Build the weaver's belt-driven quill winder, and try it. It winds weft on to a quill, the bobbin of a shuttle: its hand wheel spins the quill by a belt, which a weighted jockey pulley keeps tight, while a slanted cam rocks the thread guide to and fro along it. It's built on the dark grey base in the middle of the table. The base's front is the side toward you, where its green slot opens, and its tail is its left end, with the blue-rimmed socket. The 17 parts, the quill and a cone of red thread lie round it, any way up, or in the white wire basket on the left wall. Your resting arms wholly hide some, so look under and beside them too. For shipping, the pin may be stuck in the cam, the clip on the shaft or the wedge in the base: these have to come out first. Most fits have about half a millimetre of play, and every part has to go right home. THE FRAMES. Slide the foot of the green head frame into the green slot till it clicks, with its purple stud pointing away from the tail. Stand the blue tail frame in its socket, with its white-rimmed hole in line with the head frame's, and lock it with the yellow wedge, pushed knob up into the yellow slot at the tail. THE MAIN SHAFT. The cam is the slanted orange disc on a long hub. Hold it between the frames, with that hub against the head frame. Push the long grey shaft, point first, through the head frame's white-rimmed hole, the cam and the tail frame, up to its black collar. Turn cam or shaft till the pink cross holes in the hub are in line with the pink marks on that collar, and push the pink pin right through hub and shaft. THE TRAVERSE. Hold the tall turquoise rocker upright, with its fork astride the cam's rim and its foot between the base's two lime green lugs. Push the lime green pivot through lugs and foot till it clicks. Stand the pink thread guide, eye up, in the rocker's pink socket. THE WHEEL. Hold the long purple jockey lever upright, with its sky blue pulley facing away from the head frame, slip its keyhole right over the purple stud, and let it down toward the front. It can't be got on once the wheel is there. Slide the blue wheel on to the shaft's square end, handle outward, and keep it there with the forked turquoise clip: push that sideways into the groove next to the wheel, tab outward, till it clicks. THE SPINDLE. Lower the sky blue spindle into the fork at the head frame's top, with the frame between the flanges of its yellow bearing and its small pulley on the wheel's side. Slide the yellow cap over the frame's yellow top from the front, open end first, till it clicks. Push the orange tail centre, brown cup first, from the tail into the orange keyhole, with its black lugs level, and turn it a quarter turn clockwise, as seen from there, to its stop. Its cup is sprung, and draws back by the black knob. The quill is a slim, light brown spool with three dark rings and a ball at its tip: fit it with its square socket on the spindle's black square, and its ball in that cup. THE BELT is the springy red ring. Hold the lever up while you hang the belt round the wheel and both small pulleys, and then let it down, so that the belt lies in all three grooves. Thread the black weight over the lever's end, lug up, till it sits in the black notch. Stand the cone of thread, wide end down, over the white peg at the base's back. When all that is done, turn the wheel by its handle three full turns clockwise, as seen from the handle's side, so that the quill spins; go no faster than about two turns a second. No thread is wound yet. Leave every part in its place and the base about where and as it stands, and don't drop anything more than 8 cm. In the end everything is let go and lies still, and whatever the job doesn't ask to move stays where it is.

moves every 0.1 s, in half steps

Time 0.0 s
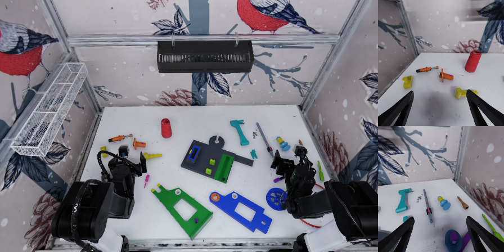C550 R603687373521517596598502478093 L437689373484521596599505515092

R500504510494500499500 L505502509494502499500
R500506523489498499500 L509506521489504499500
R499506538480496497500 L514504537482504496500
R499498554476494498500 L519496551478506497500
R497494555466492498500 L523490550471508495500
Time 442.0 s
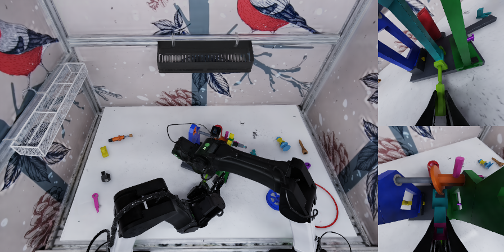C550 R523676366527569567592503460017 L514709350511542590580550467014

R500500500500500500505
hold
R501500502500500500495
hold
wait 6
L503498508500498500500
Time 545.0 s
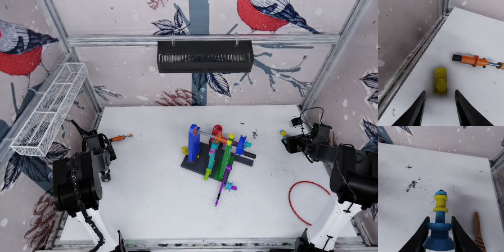C550 R614701402481564574597502523039 L401710387469572562589500545051

L499500506
hold
hold
hold
hold
L498508507503500500500
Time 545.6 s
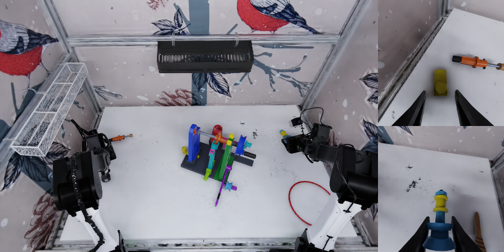C550 R614701402480564574597502524039 L401709388469571563589500545051

L494516512
L492522519
L492518519504500502500
L491510517
L491504515
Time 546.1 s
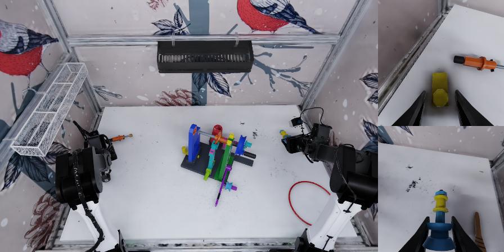C550 R614701402480564574597502524039 L400714390468571563590500544051

L491502515
L491504515
L491508512
L493510508
L495506504
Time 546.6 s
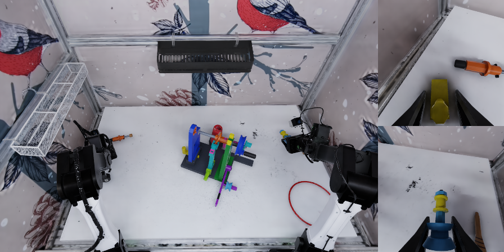C550 R614701402480564574597502524039 L399715393468570564590500544051

L497502502
L498498501502500499469
L497500500502500499469
L499502498500500500484
hold
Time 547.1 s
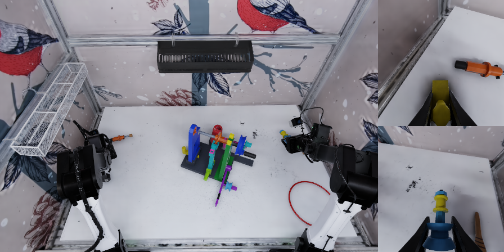C550 R614701402480564574597502524039 L399715393468569565590500544025

hold
hold
L499502498500500500506
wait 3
L502486499
L502472499
L500450497
L500428497
L502416499
L500414503
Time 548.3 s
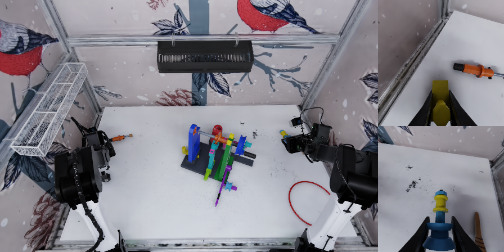C550 R614701403480564574597502524039 L398709393468570564590500544025

L500438500
L504464495
L504478492
L502476496
L502472499
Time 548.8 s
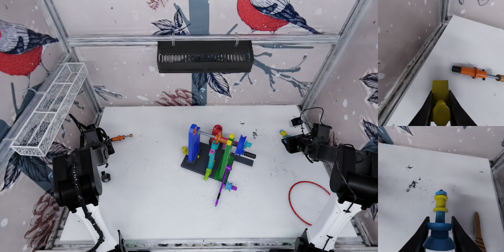C550 R614701403480564574597502524039 L398707393468571563590500544025

L502472499
L501472502
L500476503
L500486503
L501496502
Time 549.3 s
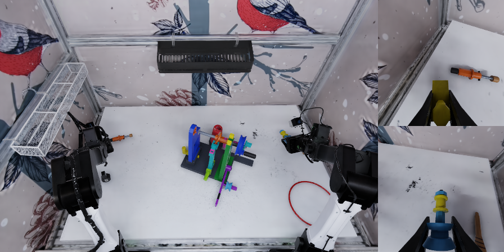C550 R614701403480564574597502524039 L398703393468569565590500544025

hold
hold
hold
hold
R484486502501494502500 L521490511500502500500
R466472506501488504500 L543480520500506500500
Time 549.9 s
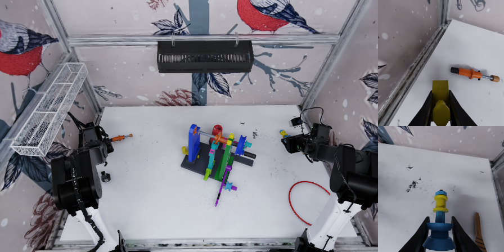C550 R613701403480564574597503524039 L399703393469570564590500544025

R439446509502480509500 L576460530500510500500
R416426506500472513500 L606446537498514501500
R392402494497464515500 L628428533498516501500
R378380483496460518500 L638422525497514502500
R372362465497458520500 L642422507495514504500
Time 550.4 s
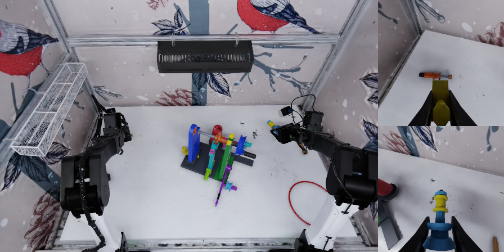C550 R595687408461560570590509543039 L425689403479568571596500528025

R368360450496456521500 L644426493494514505500
R371368430491456522500 L640430476492512506500
R374374418487456523500 L637428465492512506500
R380380400486456521500 L633426450492512506500
R385378389486456521500 L628424440492510506500
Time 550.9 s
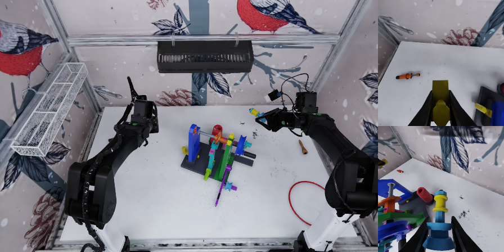C550 R570661401436553555573520565039 L458670400491567574599502510025

R391382374486456521500 L620424426493510508500
R395382366486456521500 L612424416496510508500
R404400355483454521500 L598430407496510508500
R410414347482454519500 L587432403496510508500
R428460354479456516500 L574444406496510508500
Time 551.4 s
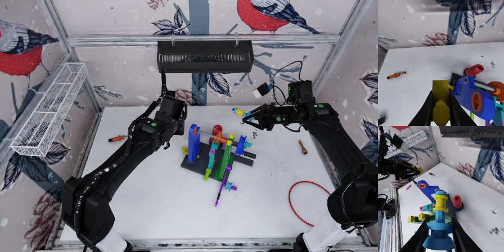C550 R549642381418547532549531581039 L486652384503566575600503493025

R441496364480458513500 L567454406496508508500
R464532394482468509500 L568480408496510508500
R479560417484476505500 L572498410495510506500
R493562445487486503500 L578518407495512504500
R498548461494490502500 L582528407496512501500
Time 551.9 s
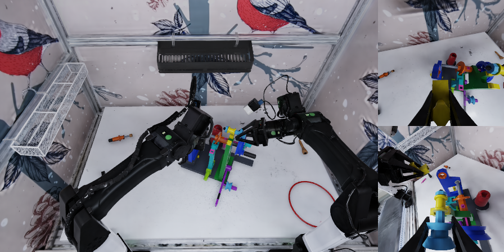C550 R542650367412546514535542584039 L506646364515567573597503477025

R499518473502494503500 L583536398496512501500
R497500477505494504500 L581546392496514501500
R500498477 L569550399496512501500
R500498477 L556546409496510501500
R502498476 L539532450
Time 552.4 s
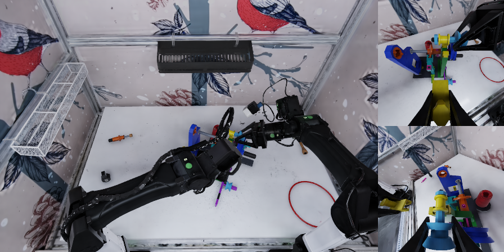C550 R542651366412545514534541585039 L524652341529569566592500460025

R502498476 L529522482501498502500
R501498479 L516522521502494503500
R501498484 L514520545504492505500
R500500490 L513518543504492505500
R500502493 L512516531502494503500
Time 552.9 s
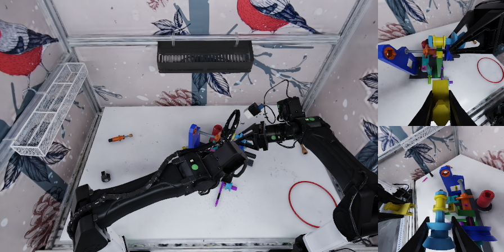C550 R542651364411545513532540586039 L527653343529569566592499460025

R501502494 L509514515
R500502497 L509514511
L509514511
L509516511
L506514511
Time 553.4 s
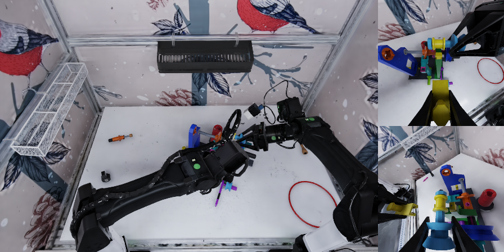C550 R542651364411545512532541585039 L528654343529569566592499461025

L502510509
L498504507
L497498502
L497500502
hold
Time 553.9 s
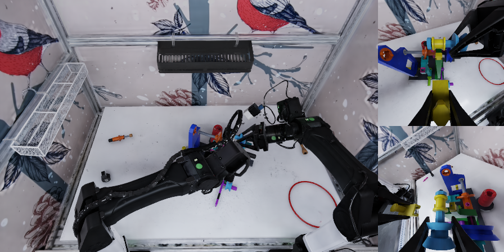C550 R542651364411545512532541585039 L529654344528569567592500461025

hold
hold
hold
R501504502
R504506502500502503500
R504512502
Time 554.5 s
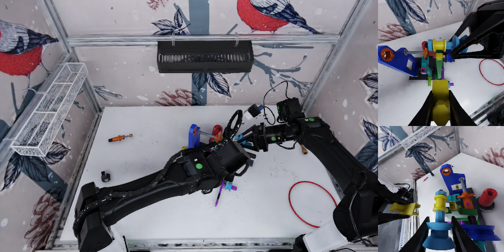C550 R542652363411545511532542585039 L528654344528569567592501462025

R504514505
R505512509
R505514509
R505510509
R506510508
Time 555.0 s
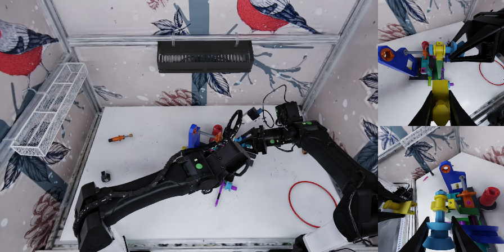C550 R542655363411544511531541586039 L528654344528569567592501462025

R505512506
R505512506
R504514505
R505516504
R505514504
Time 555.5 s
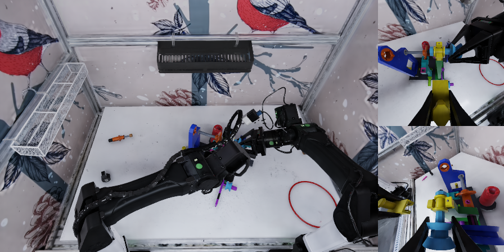C550 R542658364411544512531541586039 L528654344528569567592501462025

R505508504
R505502504
R505502504
R505502504
R504502502
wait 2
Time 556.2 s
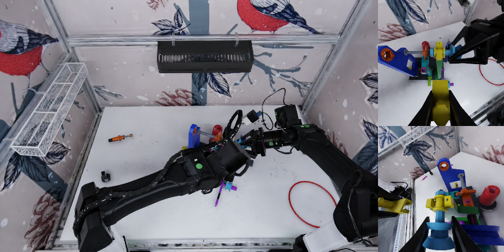C550 R542658364411544512532541586039 L528654344528569567592501462025

hold
hold
R500506500
R500512500
R500514500
R500514500
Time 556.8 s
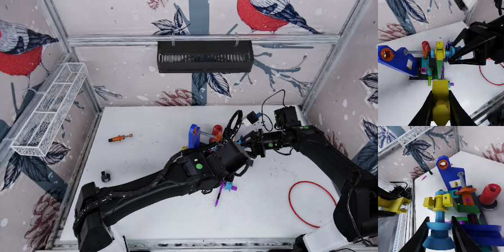C550 R542660363411544512532541585039 L528655344527569567592501462025

R501514502499500498500
R500514500
R500510500
R500510500
R501508502
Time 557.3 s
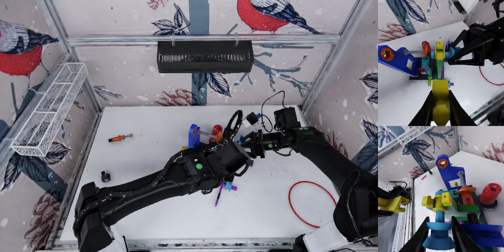C550 R542661363411544512532541585039 L528655344527569567592501462025

R500508500
R500508500
R500508500
R501508502
R501508502
R501508502
R500508500
R500508500
R500506500
R501506502
R501506502
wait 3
R501504502
R501506502
R501506502
R500506500
R500506500
R500506500
R501506502
